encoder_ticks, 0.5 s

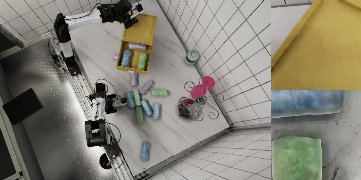R joints 68 91 48 -51 25 90, 150 -115 40, 38 -20 -90, -36 -93 5, 70. L joints -5 101 93 -39 0 0, 486 264 236, 69 -6 -73, -8 -100 0, 0. Camera 163 -364 1391, 10 20 -97, 89 -45 0
2820,3082,2590,1472,2333,3077,70,1988,3192,3102,1608,2043,2047,0

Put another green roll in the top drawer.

2788,3125,2550,1611,2327,3022,28,1987,3198,3102,1591,2040,2049,0
